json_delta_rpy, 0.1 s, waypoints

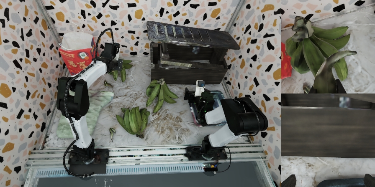R 352 -298 99, 96 -4 -27, -3 -100 4, 93. L 508 173 172, 71 -9 -70, -22 -97 -10, 22. Camera -179 46 851, 56 -2 -83, -3 -100 0

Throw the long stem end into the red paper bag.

{"left": {"position": {"x": 34.3, "y": 42.9, "z": 115.8}, "rotation": {"roll": -2.7, "pitch": -12.1, "yaw": 5.9}, "grip": 0.17}}
